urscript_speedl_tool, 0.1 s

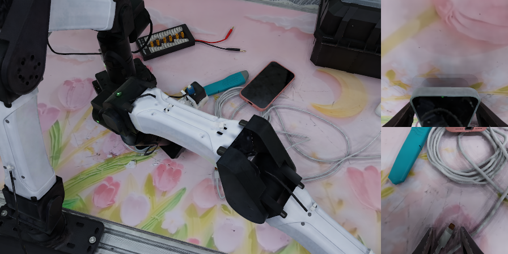R -13 702 417, 50 76 42, 66 -2 -75, 31. L -146 687 488, 3 99 -11, 88 3 48, 74. Camera 720, -1 85 52, 100 1 0

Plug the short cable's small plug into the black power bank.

speedl(in_tool([-0.003, -0.006, -0.006, 0.01, -0.12, 0.01]), a=5) # right
rq_move(167) # right
speedl(in_tool([0.011, 0.008, 0.024, -0.03, 0.01, -0.01]), a=5) # left
rq_move(163) # left
